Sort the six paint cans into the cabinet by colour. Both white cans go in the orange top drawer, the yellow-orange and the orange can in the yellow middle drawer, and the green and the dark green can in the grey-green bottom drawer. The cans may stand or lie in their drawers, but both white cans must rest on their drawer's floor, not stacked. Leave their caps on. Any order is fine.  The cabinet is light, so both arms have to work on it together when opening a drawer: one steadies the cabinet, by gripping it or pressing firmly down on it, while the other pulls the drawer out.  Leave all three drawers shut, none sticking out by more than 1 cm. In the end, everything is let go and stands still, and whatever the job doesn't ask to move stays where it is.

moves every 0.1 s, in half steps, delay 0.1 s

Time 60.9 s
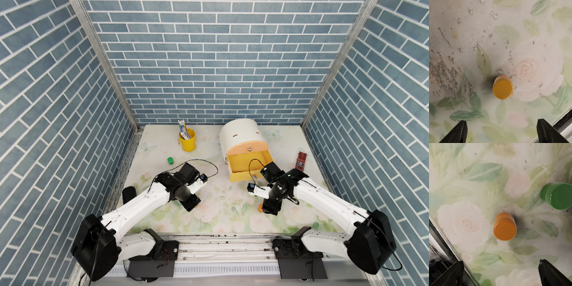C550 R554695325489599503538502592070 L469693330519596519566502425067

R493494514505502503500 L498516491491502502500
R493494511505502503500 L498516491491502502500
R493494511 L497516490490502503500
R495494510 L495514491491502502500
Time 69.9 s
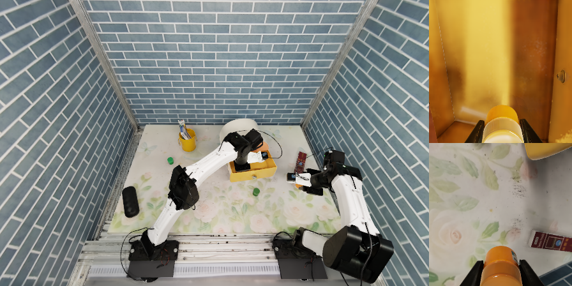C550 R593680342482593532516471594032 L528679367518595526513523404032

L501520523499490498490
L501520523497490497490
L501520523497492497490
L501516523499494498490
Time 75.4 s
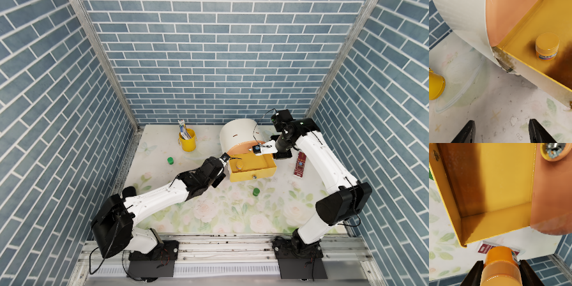C550 R560659371502596528487472595032 L497677360530561573578528444051

R467536507495502491490 L496470519531474453500
R472546508495502494490 L490484513533472449505
R472556508 L492490512535470445505
R487562506495500497490 L499478514535474445500
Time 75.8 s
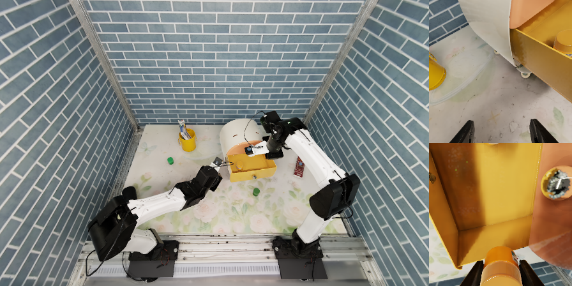C550 R556665372504597526486475596032 L494683360529550581588519456055

R492564506493498498490 L503472516536476446500
R492562509493496498490 L506468516531480453500
R494558508493496498490 L506464513527484461500
R495546504494496500490 L507458512523490468500
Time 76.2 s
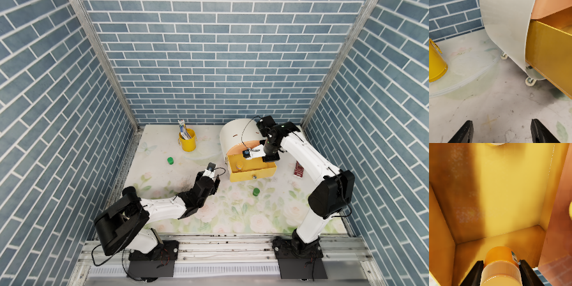C550 R556672373505597523486478596032 L492687361528537588594508467055

R496540501494496500490 L509456511519494476500
R494536500494494500490 L508462506513496484500
R496536498493494501490 L508470504509496489500
R496536495493496501490 L507476502508498494500
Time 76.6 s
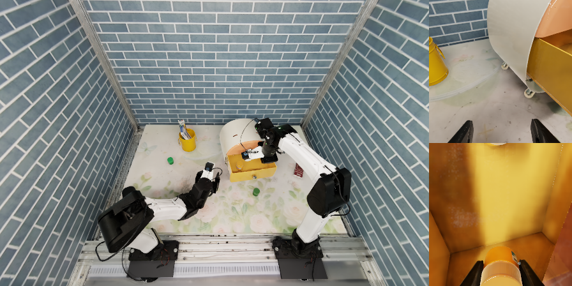C550 R555676374505597523484478596032 L493684362528531591595502469055

R498536494491496502490 L507476502508498494500
R498536494490496501490 L507480502506500495500
R496536495490496501490 L504484502505500496500
R498534494492496499490 L503488500
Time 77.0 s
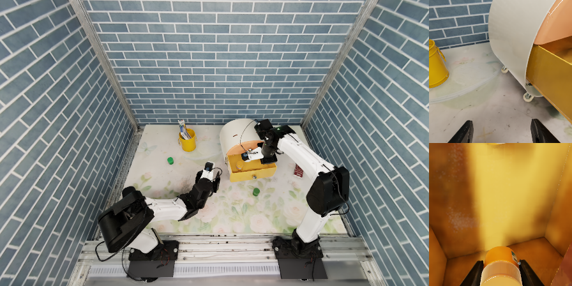C550 R555678374505597522483479596032 L493682362529528592595501470055

R498528491493496501490 L503492500
R498522488493498501490 L503494500
R498518491493498501490 L501494502
R497518490493498501490 L501494502
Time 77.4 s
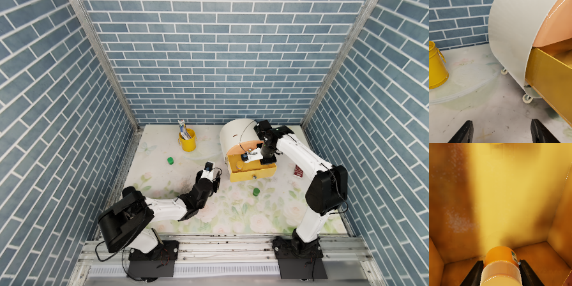C550 R555680374505598521482480596032 L493682362529528592595501470055

R498518491493498501490 L501494502
R499516490493498501490 L501494502
R499512493 L501494502
R499506496
R500502497
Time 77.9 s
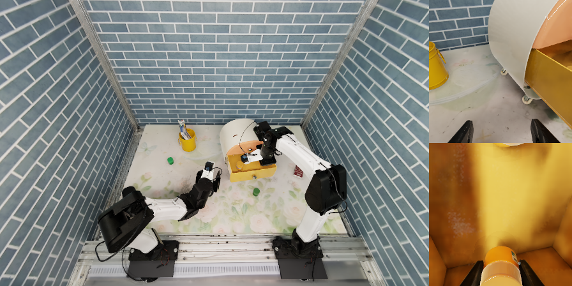C550 R555682374504598519482483597032 L494681362529527592595500470055

hold
hold
hold
hold
R502500499500502500514
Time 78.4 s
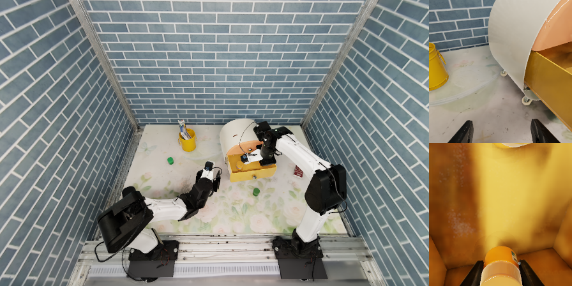C550 R555682374504598518482483597032 L494681362529527592595500470055

R502500499500502500509
R502500499500502500506
hold
hold
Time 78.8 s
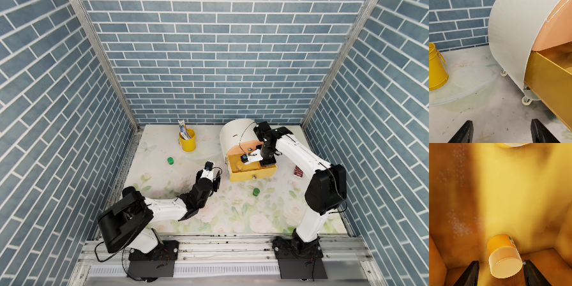C550 R555682373504598518482483597041 L494681362529527592595500470055

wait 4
R499484498504502499500
R500468497506504500500
R500448497510504499500
R502428496513506500500
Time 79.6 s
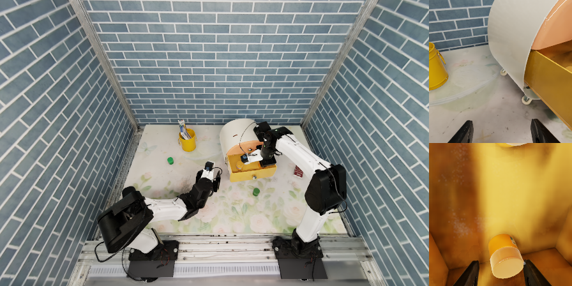C550 R555682373505598517483484597041 L494681362529527592595501470055

R500410497517506499500
R500400494518508500500
R506402492516506500500
R512410490512504498500
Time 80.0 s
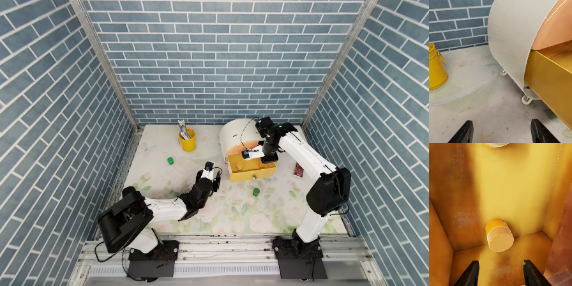C550 R555671373504597523487478597041 L494681362529527592595501470055

R512416493513506500500
R510420494515510503500
R503422500521516509500
R498420507524522513500
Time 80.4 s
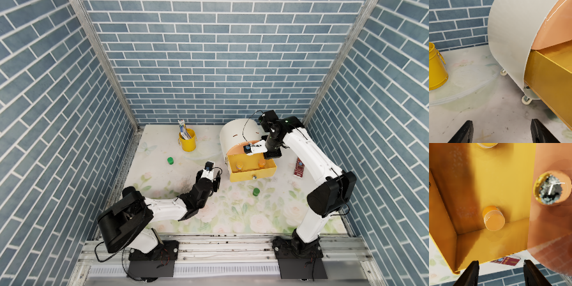C550 R556662373504596526491474596041 L494681362529527592595501470055

R490420516528526521500
R482420523530530527500
R475424532531532534500 L503500482502498499500
R467424541531532540500 L506498464504496499500
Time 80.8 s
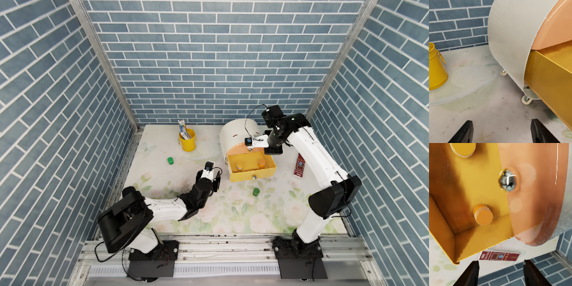C550 R555654375500594535507465594041 L494681362529527592595501470055

R460426549529530546494 L511496438507492496500
R454430554526528549494 L508502423509486498500
R463446547521520540500 L497508440506482498500
R463458549515518537488 L500506448509478498500
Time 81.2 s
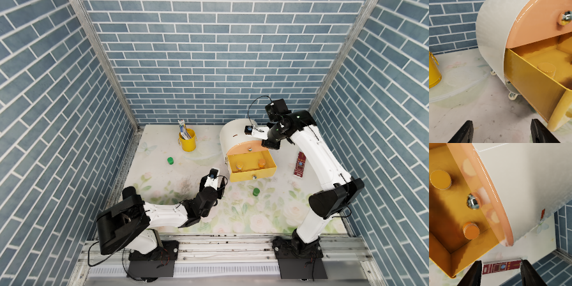C550 R550646380488589545527460587035 L501679350532523592594501467055

R460468552511516538488 L509506448510474497500
R457466555511516538494 L517508446510476497500
R457468557509516539489 L538506458512476495500
R454466557508514540489 L546500474513472494500
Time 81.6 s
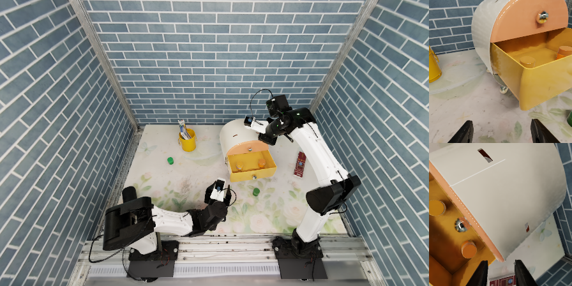C550 R546645386479586546540464584019 L506679341527519595596503472055

R455468559508514540494 L553502479512474493500
R455472559505514540493 L557504486510476494500
R454476557502512540493 L557508494510476497500
R452476558501512541500 L565512500510478497500
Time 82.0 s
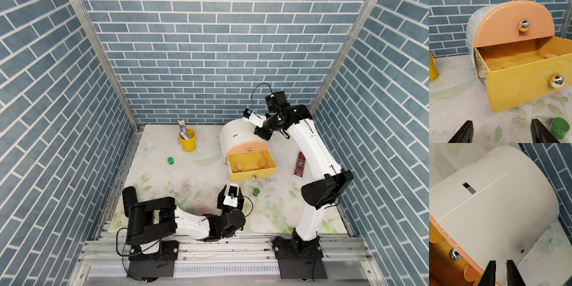C550 R540644394467582546553475581003 L521678339518512598598500482055

R452478558499510540496 L568518503510480499500
R452482558498510541500 L569520504510482502500
R454482554498508538500 L565520506508484504500
R456488550497508537500 L567520511507484505500
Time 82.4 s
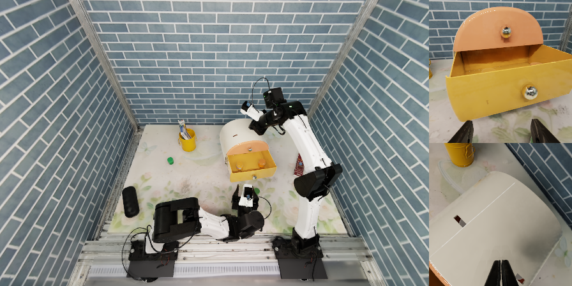C550 R536645400458579545560487579000 L533678340512508599599498488055

R456490550496508535500 L568522516508486506500
R464498541498506528500 L549526527506488508500
R470504533501504523500 L528532536505490512500
R481508521503502516500 L501532554502490512500
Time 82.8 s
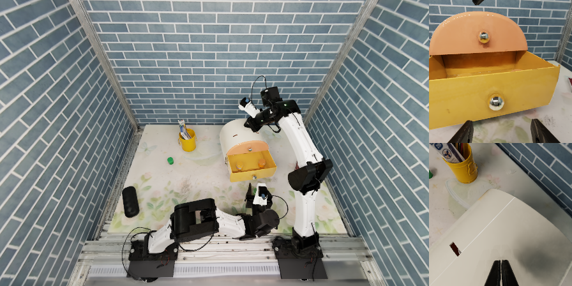C550 R531649406451577541565501576000 L545679344509504600600498491055

R486506517507500512500 L487528574502488509500
R489488515513498510500 L480528585501490507500
R492486512514498507500 L482532584500492506500
R492494509510500505500 L488534578498494507500
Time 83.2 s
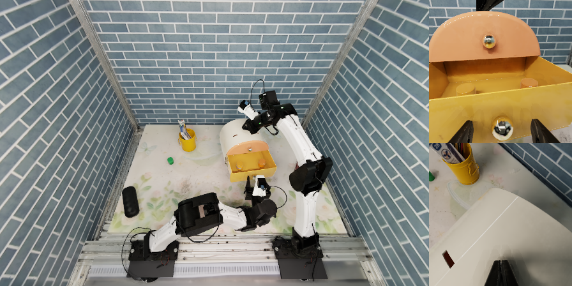C550 R530652407449575541565502576000 L541678355502503600600498498055

R494500508508500504500 L489534577498494507500
R497506505 L489536580498492507500
R498512504503500500500 L486538577496494508500
R498512504 L490538556496496508500
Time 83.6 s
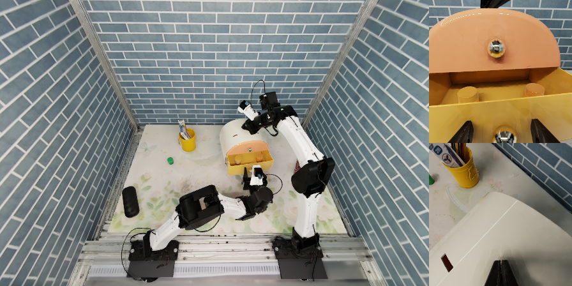C550 R530652407447573543565501576000 L539678368496502600600497504055

R500516503497500497500 L492538546496496511500
R500520500 L495540541496498511500
R500522500495500497500 L497544539496498511500
R503524500495500497500 L493546538495498512500
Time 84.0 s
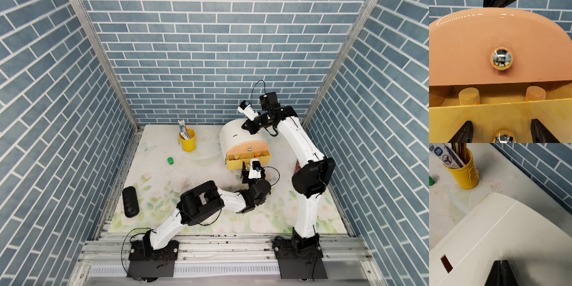C550 R530652407447573544564501576000 L539678373495502600600496505055

R502526499493502495500 L492544531495498512500
R502528499493502495500 L493542526495498512500
R504532499493502495500 L495542522496498511500
R504534499492502494500 L494544524495498510500
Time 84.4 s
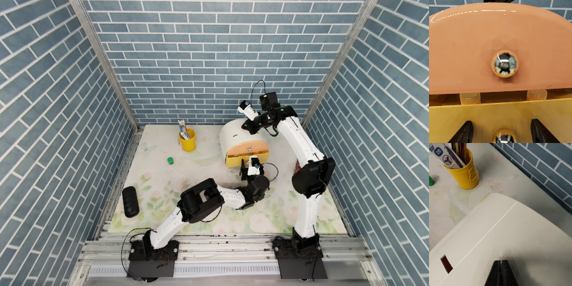C550 R530652407447573544564501576000 L538678377494502600600497506055

R503536497490502495500 L492544525495498510500
R505538496489502493500 L493542526495498510500
R505538496489502493500 L494542521495498510500
R505538496489502493500 L494544515495498510500
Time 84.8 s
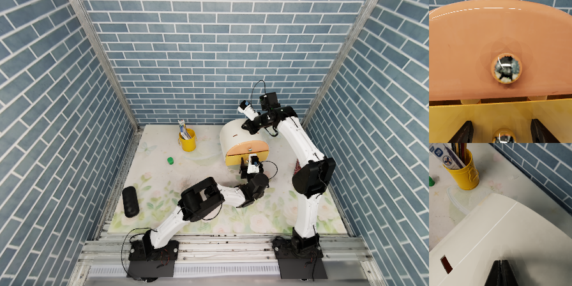C550 R530652407447572544565501576000 L538678380493502600600497507055

R505538496489502493500 L495544510495500510500
R505538496489502493500 L496542508495500510500
R505538496489502493500 L496544508495500510500
R505538496489502493500 L496544508495498510500
R505538496489502493500 L495538507495498510500
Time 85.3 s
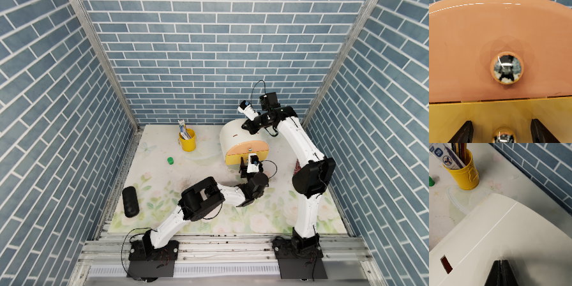C550 R530652407447572544565501576000 L537681380493503600600498507055

R505538496489502493500 L497524505497500505500
R505538496489502493500 L498506501
R505538496489502493500
R505538496489502493500
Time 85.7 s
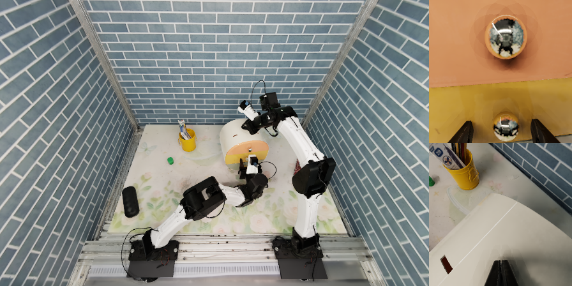C550 R530652407447572544565501576000 L537684381492504600600502508055

R505538496489502493500
R505538496489502493500 L503496482
R505538496489502493500 L507496462
R505538496489502493500 L509496440
R505538496489502493500 L512494424499502498500
R505538496489502493500 L509486424496508498500
R505538496489502493500 L504478436493512495500
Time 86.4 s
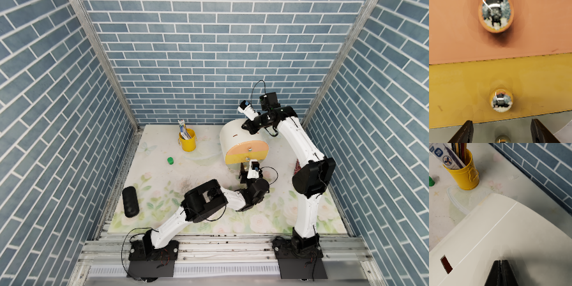C550 R530652407447572544565501576000 L539689373496506600600505504055

R505538496489502493500 L494470450491518492500
R505538496489502493500 L498474454487526490500
R505538496489502493500 L501486455481534493500
R505538496489502493500 L505496454478540495500
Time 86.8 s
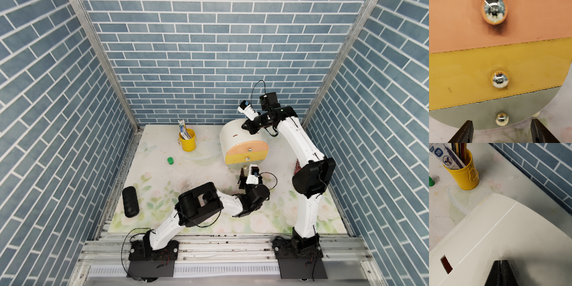C550 R530652407447572544565501576000 L537688366508515599599505491055

R505538496489502493500 L508500451475544498500
R505538496489502493500 L510502447473546499500
R505538496489502493500 L511502448474548501500
R505538496489502493500 L510502450474548501500
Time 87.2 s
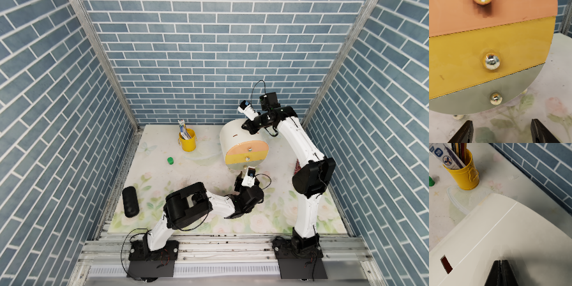C550 R530652407447572544565501576000 L537690361526527593596504472055

R505538496489502493500 L508504451474548503500
R505538496489502493500 L507504452475548505500
R505538496489502493500 L504502455475546508507
R505538496489502493500 L504504455478546511507
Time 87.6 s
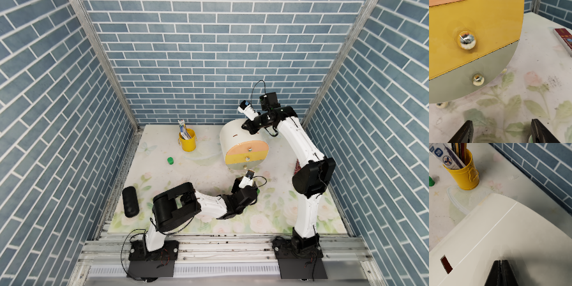C550 R530652407447572544565501576000 L537693354545540580587501451058

R505538496489502493500 L503506453479548512508
R505538496489502493500 L500508450480550514505
R505538496489502493500 L498510452483550517507
R505538496489502493500 L500508450483550517505
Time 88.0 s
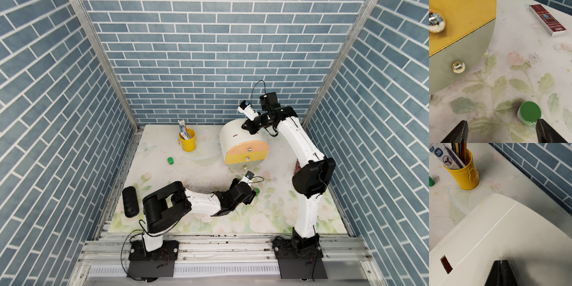C550 R530652407447572544565501576000 L537696348558554561572500431068

R505538496489502493500 L501506452486548517500
R505538496489502493500 L501506455487546516500
R505538496489502493500 L505502462492540512500
R505538496489502493500 L511496470495534510500
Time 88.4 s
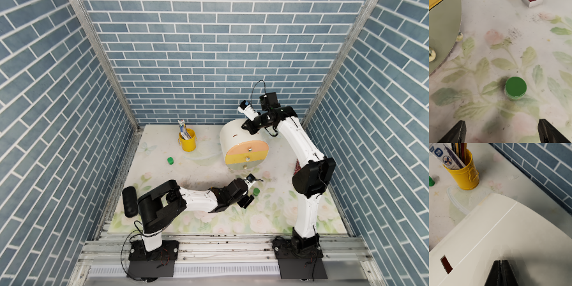C550 R530652407447572544565501576000 L536701342563565543557499418069

R505538496489502493500 L513484481500524503500
R505538496489502493500 L519480492502516499500
R505538496489502493500 L518484500503510497500
R505538496489502493500 L521488506505506496500
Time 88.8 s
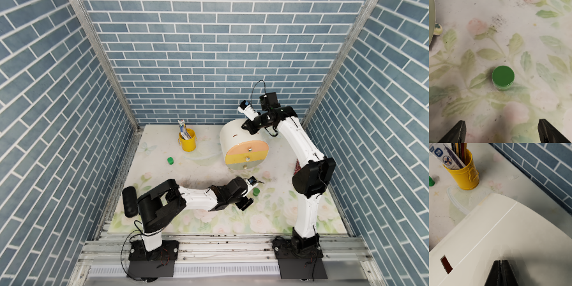C550 R530652407447572544565501576000 L537701341564567537551499414069

R505538496489502493500 L522496508503504497500
R505538496489502493500 L516500507
R505538496489502493500 L515494506
R505538496489502493500 L512486505505502496500
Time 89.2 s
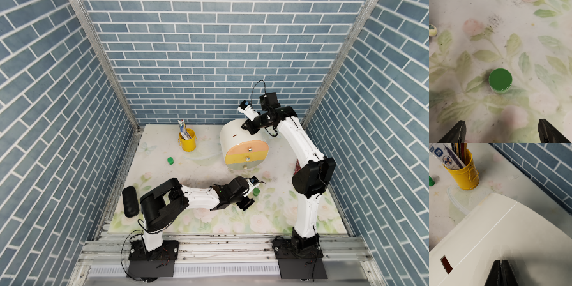C550 R530652407447572544565501576000 L538703341564568536550498414069

R505538496489502493500 L512482505506502495500
R505538496489502493500 L511484507506502495500
R505538496489502493500 L510484505505502496500
R505538496489502493500 L510484505505502496500
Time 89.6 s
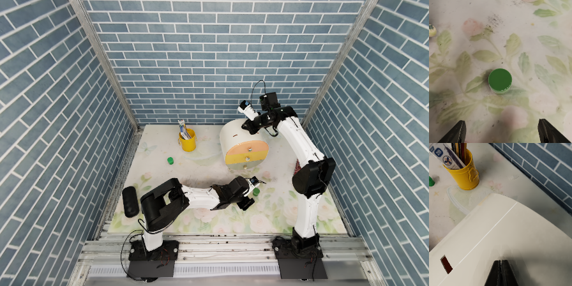C550 R530652407447572544565501576000 L539702341565567536550499413069

R505538496489502493500 L510486505505500496500
R505538496489502493500 L505492503
R505538496489502493500 L503496500
R505538496489502493500 L501498502
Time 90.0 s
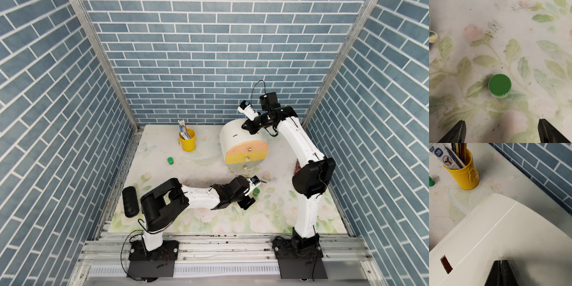C550 R530652407447572544565501576000 L540701342566566537549499413069

R505538496489502493500
R505538496489502493500
R505538496489502493500
R505538496489502493500 L510512505
R505538496489502493500 L517524511
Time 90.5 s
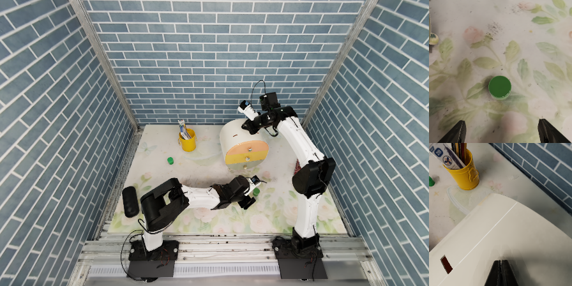C550 R530652407447572544565501576000 L540701342566565537549499413069

R505538496489502493500 L531538521
R505538496489502493500 L533544524
R505538496489502493500 L529534522
R505538496489502493500 L525524521
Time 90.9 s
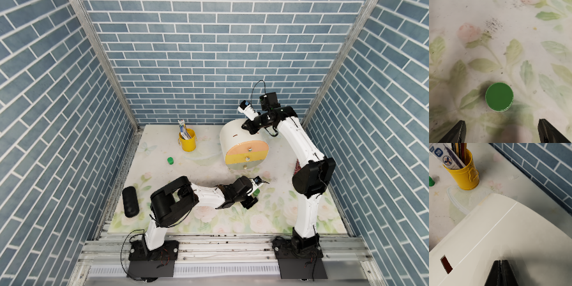C550 R530652407447572544565501576000 L545708344565566536549500413069

R505538496489502493500 L522516520
R505538496489502493500 L521514519
R505538496489502493500 L516516516
R505538496489502493500 L510514512
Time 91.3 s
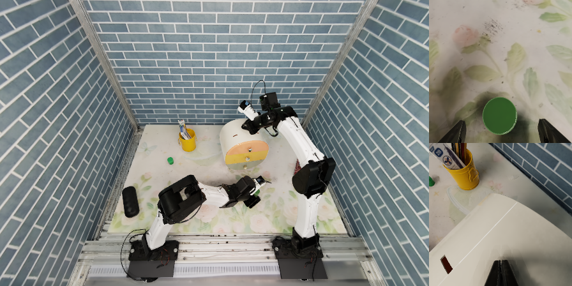C550 R530652407447572544565501576000 L549711347566565537549500413069

R505538496489502493500 L510514512
R505538496489502493500 L510514512
R505538496489502493500 L510514512
R505538496489502493500 L509516511
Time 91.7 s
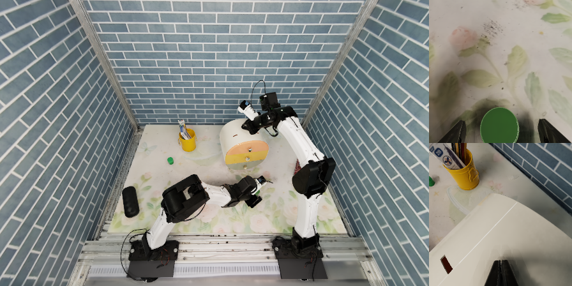C550 R530652407447572544565501576000 L551712348566565537549500413069

R505538496489502493500 L505512509
R505538496489502493500 L501508507
R505538496489502493500 L497506505
R505538496489502493500 L497504505
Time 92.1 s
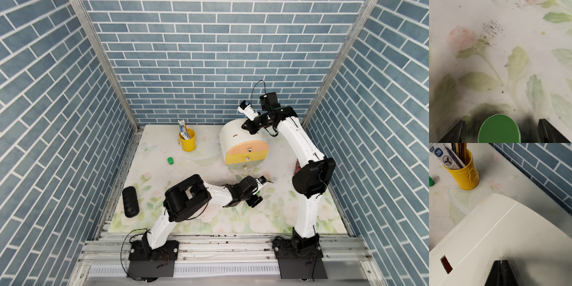C550 R530652407447572544565501576000 L551713348566565537549500413069

R505538496489502493500 L497504505
R505538496489502493500 L497504505
R505538496489502493500 L498506504
R505538496489502493500 L498504501
R505538496489502493500 L500504500
R505538496489502493500
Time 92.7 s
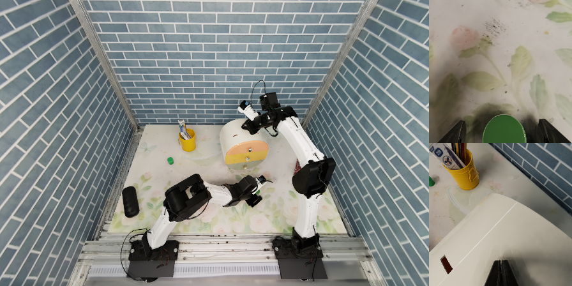C550 R530652407447572544565501576000 L551713349566565537550500413069

R505538496489502493500
R505538496489502493500 L500500500500500500460
R505538496489502493500 L500500500500500500460
R505538496489502493500 L500500500500500500472
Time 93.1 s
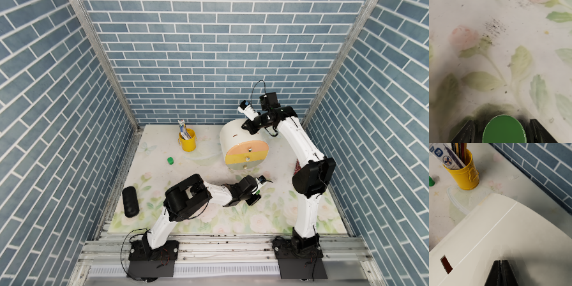C550 R530652407447572544565501576000 L551713349566565537550500413033

R505538496489502493500 L500500500500500500491
R505538496489502493500 L500500500500500500492
R505538496489502493500 L499502498500500500492
R505538496489502493500
R505538496489502493500
R505538496489502493500
R505538496489502493500
R505538496489502493500
R505538496489502493500
R505538496489502493500
R505538496489502493500
R505538496489502493500 L500482500
R505538496489502493500 L499464498
R505538496489502493500 L509450498
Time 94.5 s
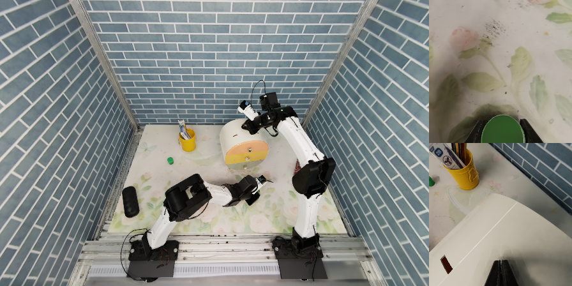C550 R530652407447572544565501576000 L551713349566565537550500413033

R505538496489502493500 L521436498500502500490
R505538496489502493500 L549432496500506500490
R505538496489502493500 L572436492500508497490
R505538496489502493500 L586454485500510497490
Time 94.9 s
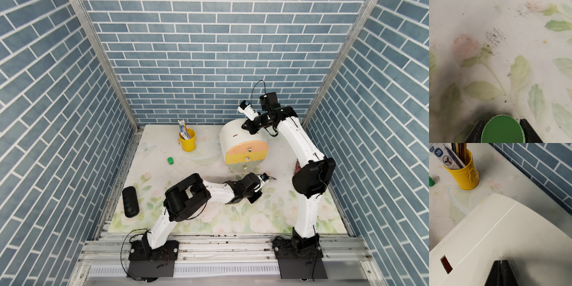C550 R530652407447572544565501576000 L557706351567564538549500413033

R505538496489502493500 L590492474498512504490
R505538496489502493500 L571524469495510510490
R505538496489502493500 L559532474495508512490
R505538496489502493500 L550522479495508510490
